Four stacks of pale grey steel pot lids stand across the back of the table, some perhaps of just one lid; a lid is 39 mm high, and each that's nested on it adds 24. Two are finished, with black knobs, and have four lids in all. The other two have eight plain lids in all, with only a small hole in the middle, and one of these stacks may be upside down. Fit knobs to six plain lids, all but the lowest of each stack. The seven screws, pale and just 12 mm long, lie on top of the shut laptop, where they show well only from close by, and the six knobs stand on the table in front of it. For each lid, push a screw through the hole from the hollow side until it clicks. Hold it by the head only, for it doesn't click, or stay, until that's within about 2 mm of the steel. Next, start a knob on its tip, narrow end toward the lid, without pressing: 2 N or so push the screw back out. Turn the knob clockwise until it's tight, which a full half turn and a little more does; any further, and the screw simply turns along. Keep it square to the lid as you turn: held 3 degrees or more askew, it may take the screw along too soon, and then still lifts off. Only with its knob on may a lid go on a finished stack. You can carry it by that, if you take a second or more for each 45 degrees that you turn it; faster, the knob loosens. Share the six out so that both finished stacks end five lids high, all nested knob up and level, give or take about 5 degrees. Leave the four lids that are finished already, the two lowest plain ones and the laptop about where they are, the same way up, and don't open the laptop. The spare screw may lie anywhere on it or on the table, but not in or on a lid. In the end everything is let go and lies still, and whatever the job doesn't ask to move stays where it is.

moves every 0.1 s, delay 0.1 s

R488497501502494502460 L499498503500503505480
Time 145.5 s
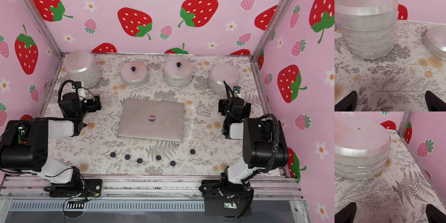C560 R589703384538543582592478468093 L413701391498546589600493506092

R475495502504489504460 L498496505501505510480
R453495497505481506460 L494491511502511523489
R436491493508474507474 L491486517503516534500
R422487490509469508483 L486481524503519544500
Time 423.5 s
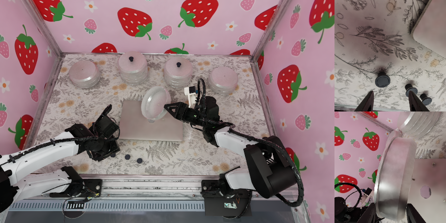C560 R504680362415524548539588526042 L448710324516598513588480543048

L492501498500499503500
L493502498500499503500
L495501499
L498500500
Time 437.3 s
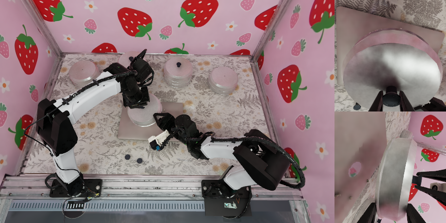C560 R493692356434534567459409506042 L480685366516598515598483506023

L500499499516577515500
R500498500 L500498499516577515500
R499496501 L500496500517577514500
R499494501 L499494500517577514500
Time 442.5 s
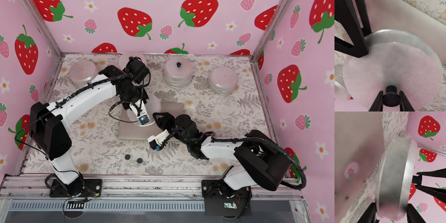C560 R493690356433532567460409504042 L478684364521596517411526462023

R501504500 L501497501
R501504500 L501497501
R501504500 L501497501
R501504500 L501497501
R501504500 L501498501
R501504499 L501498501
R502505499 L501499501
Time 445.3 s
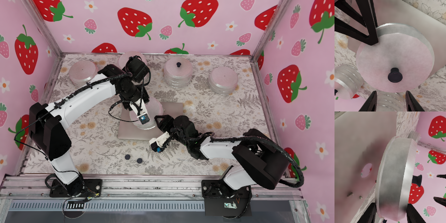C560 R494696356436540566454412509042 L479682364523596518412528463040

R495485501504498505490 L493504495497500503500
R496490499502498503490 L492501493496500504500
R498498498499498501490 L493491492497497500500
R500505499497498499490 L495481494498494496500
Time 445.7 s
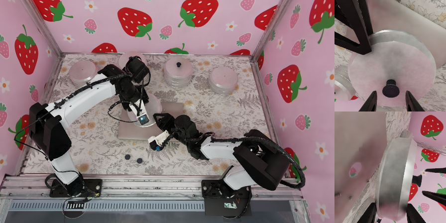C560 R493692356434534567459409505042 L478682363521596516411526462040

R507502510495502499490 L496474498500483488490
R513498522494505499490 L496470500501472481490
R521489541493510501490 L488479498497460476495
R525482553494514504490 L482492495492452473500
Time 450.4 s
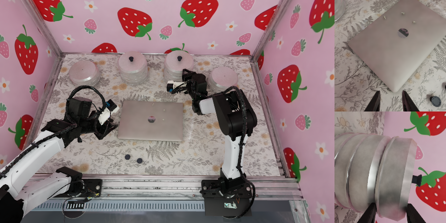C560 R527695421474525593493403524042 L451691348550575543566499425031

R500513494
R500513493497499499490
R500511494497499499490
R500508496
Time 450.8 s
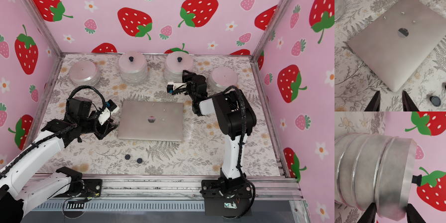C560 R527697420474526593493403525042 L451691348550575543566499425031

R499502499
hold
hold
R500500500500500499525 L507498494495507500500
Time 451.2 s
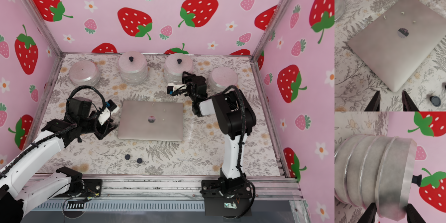C560 R527698419474527593492404526042 L451691348550575543566499425031

R500500500500500499525 L514497488490514499500
R500500500500500499518 L527487492488528499500
L538474500491538498500
L548471508494547495500
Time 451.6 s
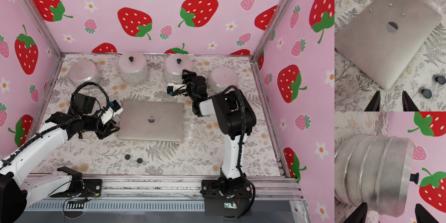C560 R527698419474527593492404526065 L455691346554580526555490417031

L552476507495552492500
R501498498 L552486507496552487500
R501496496 L551493506496551483500
R506492490501501500500 L551501506497548479500
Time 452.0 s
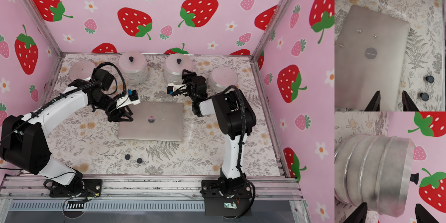C560 R527698419474527593492404526065 L471687354563577492511481402031

R510488484502502501500 L551505507498545475500
R526485480503506501507 L550513506498539472500
R539481482506509502507 L548518507497534470500
R559486486506514502500 L543526507498528471500
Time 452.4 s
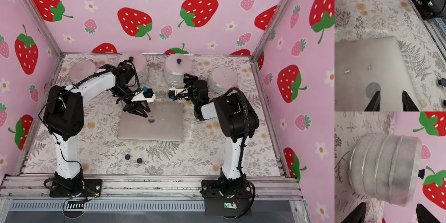C560 R531700413476530592491405529069 L487694361568563462465482408031

R572494488504517502500 L540530508499524472500
R577501488503518502500 L530529504501518477500
R577502488503518503500 L522526503502513482500
R573502489503517503500 L510515498502508489500
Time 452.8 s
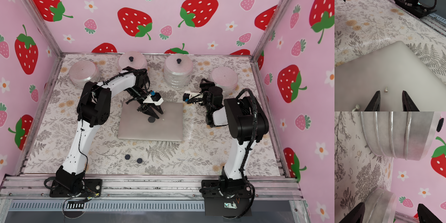C560 R554704408492532594496405532071 L499709366569548446441494419031

R569502490502516503500 L505507499502505494500
R553505491501513502500 L502499497500503497500
R539509491499510502500 L502498497
R518508494499505502500 L501499496497501499500
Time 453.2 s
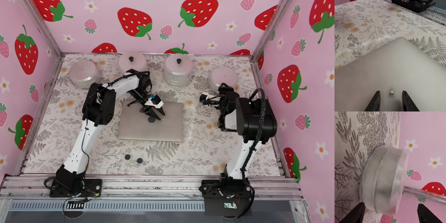C560 R577706404511532594502405532071 L500713367569546445437502423031

R507506496499502502500 L501500495496500500500
R501503498 L501500494496500500500
R501502498 L501500494495500500500
R501502498 L501500495495500500500
R502502498 L500500495496500500500
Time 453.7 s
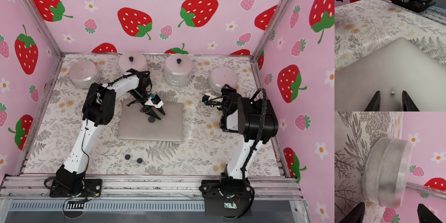C560 R579707403512533593503406533071 L500712367570545444436502423031

R502502498 L500499497
L500497499
L500497500
L500498500
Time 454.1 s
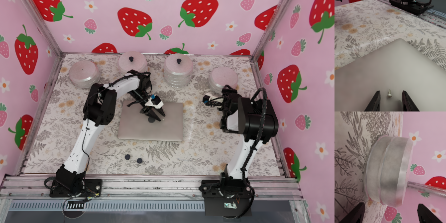C560 R580708402513533593504406533071 L500713366569544443437500423031

L500498500
hold
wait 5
R500502502 L501500501501500500494
R500503504499500501500 L502502501501500499494
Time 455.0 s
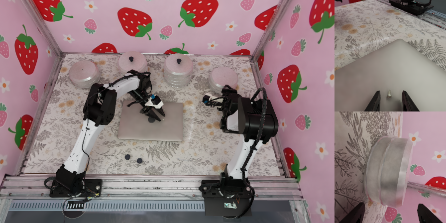C560 R579708402512533593504406533071 L500713366569544443437500423030

R500503509 L502505501500500500500
R500500515 L503508501
R501499517 L503509501
R501499516501500500500 L502511501499500501500
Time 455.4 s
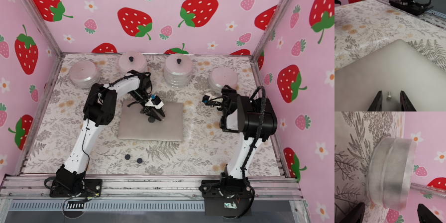C560 R580709404512534593505406533071 L501713365569544443436500423025

R500501511 L502511502
R500501508 L501511502
R500498507 L501510502499500501491
R500496506 L501509501499500501491
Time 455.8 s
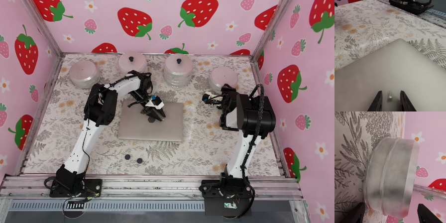C560 R580711406512534593505406534071 L501714365569544442436500423023

R500496506 L501508502499500501495
R500497505 L501508501
R500496506 L500508501
R500497504 L499505500
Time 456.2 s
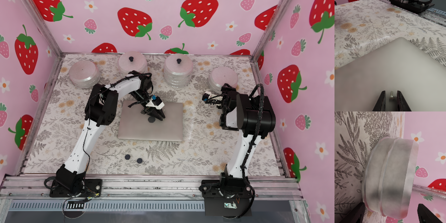C560 R580710407512533593505406533071 L501715366569544442436500423017

R500499502 L499502500
R499502500 L499502500
R499502500 L499502500
L499502500
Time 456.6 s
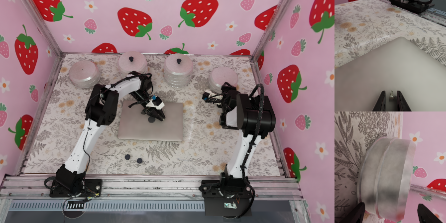C560 R580710408512533594505406533071 L501715366569543442436499423017

L499502500
L499502500
L499502500
hold
L499502500
L499502500
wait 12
L500499500
L500496500501500499500
L499495500
L498495501
L498496501501499500500
L498497501
L498499500
L499501500500500500500
hold
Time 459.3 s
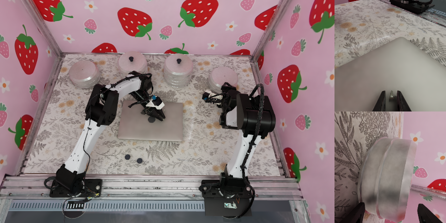C560 R580710408512533593505406533071 L501715366569543442436499423017

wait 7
L499498500
L500495500501500499500
L499495500
L499495501
L498496501
L498497501500499500500
L498499501
L498501501
L498501501
L498500501
L498501501
L498501501
hold
hold
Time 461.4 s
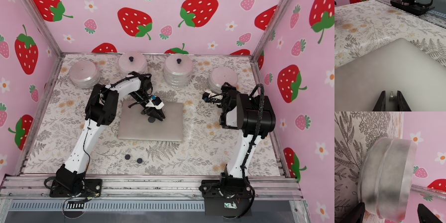C560 R580710408512533593505406533071 L501715366570541442437499422017

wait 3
L500496501501500500500
L501492502501499498500
L500492501
L499493500501500500500
L499493501
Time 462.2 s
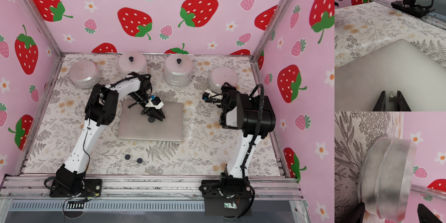C560 R580710408512533593505406533071 L501715366572539443438499422017

L499493501
L499494501
L499495501
L499497501
L499499501
L499500500
L499500501501501501500
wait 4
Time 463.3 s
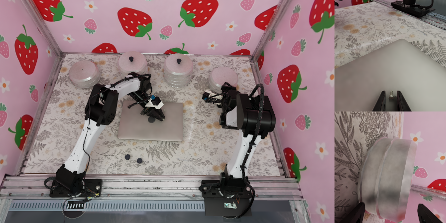C560 R580710408512533593505406533071 L501715366572540443438499422017

hold
hold
hold
hold
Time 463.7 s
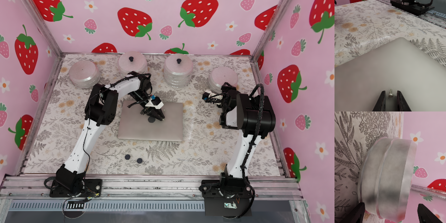C560 R580710408512533593505406533071 L501715366570542442437499422017

hold
R500500500500500500484 L501501500500499500491
R501500501500500500484 L501501500499499500491
R500500501500500500470
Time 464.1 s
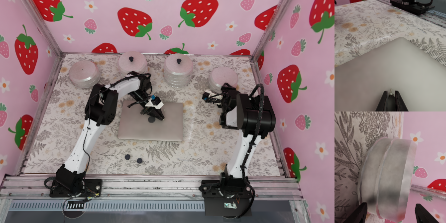C560 R580710408512533593505406533060 L501715366570542443437499422008

R500501501500500500478
R500502501500500500488
R501501500500500500493
R500501500500500500493 L501494500501500499500
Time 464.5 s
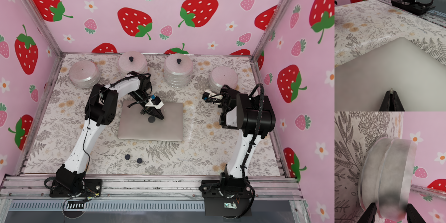C560 R580710408512533594505406533042 L501715366571542443437499422005

R500501500500500500493 L502487501503500498500
L502481502505501497500
R500500500 L503474503507501497500
R500499499 L503473503507501497500
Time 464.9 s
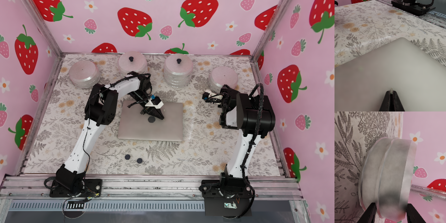C560 R580710408512533594505406532042 L501715366571541443438499422005

L503472503507501497500
R500496498501500500486 L504472503506500496500
R499493497 L504472503505500495500
R500482498504500500490 L505472503505500495500
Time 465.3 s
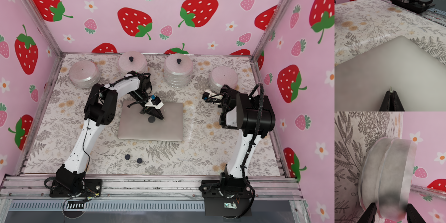C560 R580710408512533594505406532042 L500715366570543443437499422005

R500471499507500500490 L505472503505500494500
R500464499508500499490 L505472503505500494500
R500457500510500499490 L505472503505500494500
R500465500508500499490 L505474503504500495500
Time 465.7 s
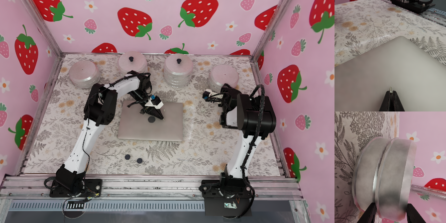C560 R580706408512530595505405530042 L500714366570544443437500422005

R500476499506500500490 L504480502503500496500
R500485498504500500490 L504489501501500497500
R500487498503500500490 L503495500
R500487498503500500490 L502497500
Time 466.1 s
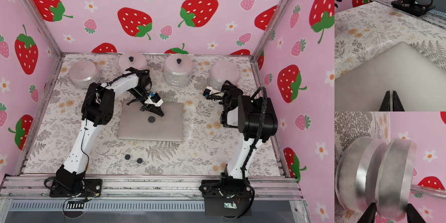C560 R580702409513527595504404527042 L501709367571544445437505423005

R500487498503500500490 L502497501
R499487498503500500490 L502498501
R499490498
R500495499 L500502499
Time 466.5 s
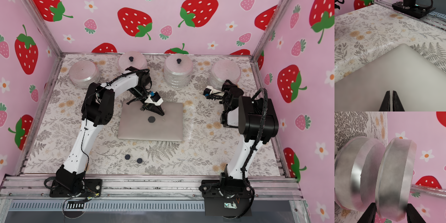C560 R580700408513525596504403525042 L501708368572543445437506422005

L499503499
L499504499
L499504499
L499504499
L499504499
L500503499
L500504499
L499504499
L499503499
L500503499
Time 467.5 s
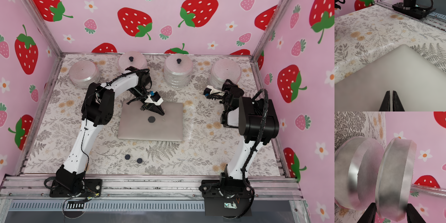C560 R580699408513524596504403524042 L501707368572543445437506422005

L500503499
hold
L500502500
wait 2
L500503501500500500520
L501505501500500500520
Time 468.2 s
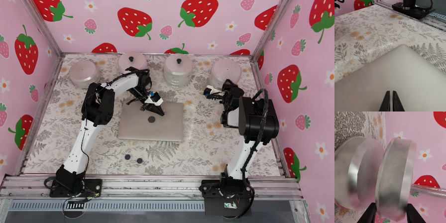C560 R580699408513524596504403524042 L501708367572543445437505422009

L501509500499500500511
L502513499498500501500
L500517497496499502500
L500519496495500503500
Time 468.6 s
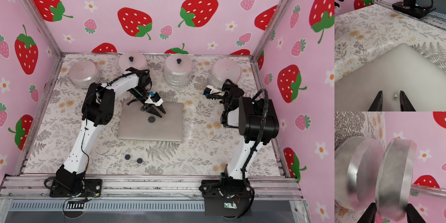C560 R580699408513524596504403524042 L501709367572543445437505422024

L500518496495500502500
L500516497496500502500
L501510498497500501500
L501505498
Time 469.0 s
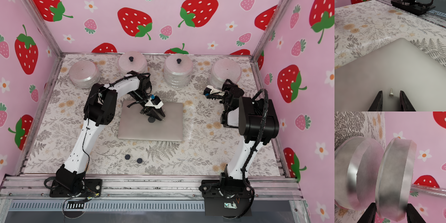C560 R580699408513524596504403524042 L501714366571542443437500422024

L501504499
L501504499
L501504499498500501492
L501504499498500501492
L501504499499500501495
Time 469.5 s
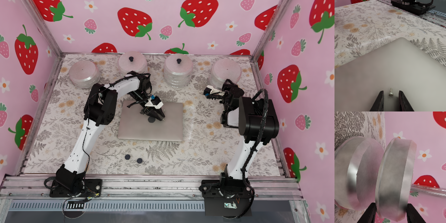C560 R580699408513524596504403524042 L501715366571542443437500422019

L501502499
hold
L501502499
hold
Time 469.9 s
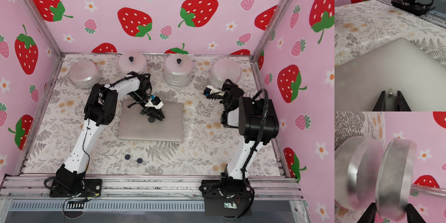C560 R580699408513524596504403524042 L501715366571541443438499422017

hold
hold
hold
L499502501
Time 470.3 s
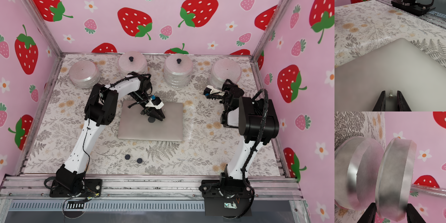C560 R580699408513524596504403524042 L501715366571541443438499422017

hold
L499502501
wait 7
L499501500500500500491
L499501500500500500491
hold
L499501499
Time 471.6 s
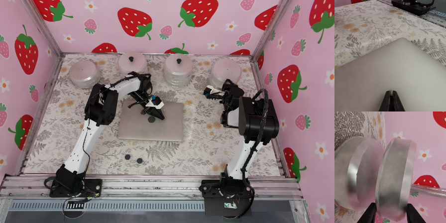C560 R580699408513524596504403524042 L501715366571541443438500422006

L499501499
L498501499
L499501499
L499501499
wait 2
L500494500501500500500
L500487501502500499500
L501481502504500498500
L501474503505500497500
L502473503506500497500
L502472503506500497500
L502472503506500497500
L503472503505500496500
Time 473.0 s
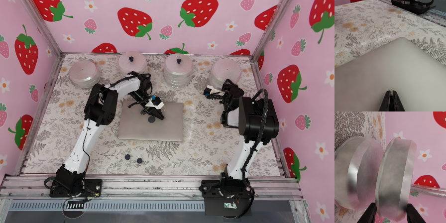C560 R580699408513524596504403524042 L501715366570543443437500422006

L503472504505500496500
L503472504505499495500
L503472504505499495500
L503472503505500495500
L504474504505500495500
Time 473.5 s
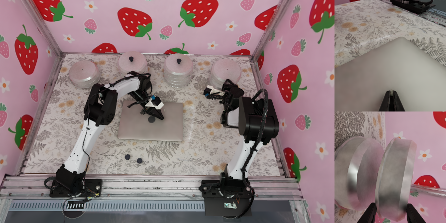C560 R580699408513524596504403524042 L501714366570543443437500422006

L504480503503499496500
L503488502501499497500
L502494501
L502499501
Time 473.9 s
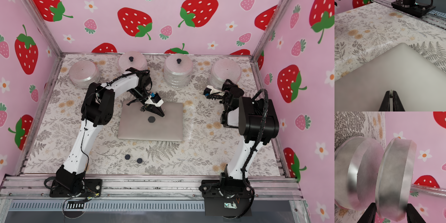C560 R580699408513524596504403524042 L501709367571544445437506423006

L502499500
hold
hold
hold
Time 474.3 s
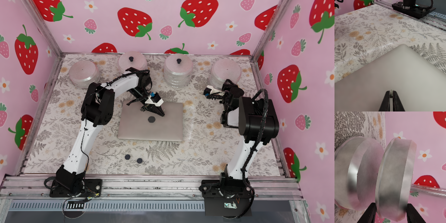C560 R580699408513524596504403524042 L502708367572543445437506422006

hold
L500502501
L500502500
L500502500
L500502500
L500502500
L500502500
L500502500
L499502500
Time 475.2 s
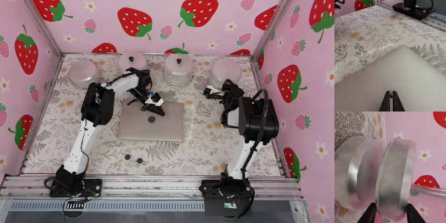C560 R580699408513524596504403524042 L502708367572542445438506422006

L499502500
R491502493498496506490
R483504487496493511490
R472497473495490523490
R465485463495490533490
R460473458495491542490
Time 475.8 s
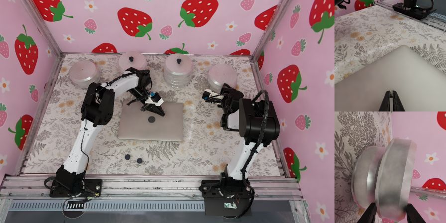C560 R576702403504530595515406529042 L502708367572542445438506422006

R456471457494491547490
R453479457489491549490 L500504501502501501500
R452488456485491550490 L499507503504501502500
R453491458481492550490 L496505505504498507500
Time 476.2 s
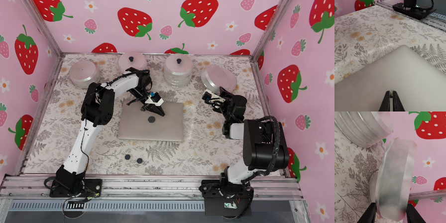C560 R563691390484528595550420532042 L502708367572542446438506422006

R453492460478492550490 L493502508503495513500
R454492462475493549490 L486490508499485524500
R454493463474493548490 L482473511497477531500
R454495464471493546490 L479456513495466535500
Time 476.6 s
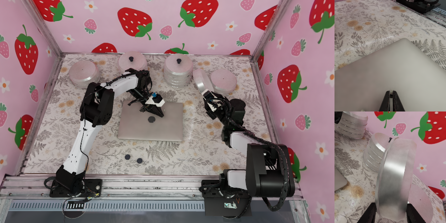C560 R549685380462527589577456546042 L500710367569551449443495418006

R455496466469493544490 L479449518495458535500
R455495469467493542490 L477454516492450533500
R455493471467492541490 L476460517490445530500
R454489475467492540490 L476464517490441523500
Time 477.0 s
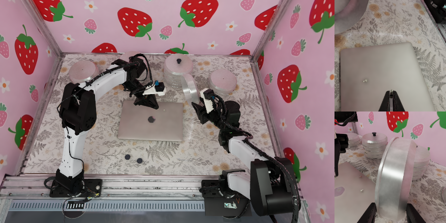C560 R535683371443527578582504558042 L494693369565570470480477405006

R454482478468492539490 L477463518491438518500
R453480482467492537490 L484467516493442511500
R452478486466491535490 L491470517495446506500
R453480492466492532490 L504487516497460502500
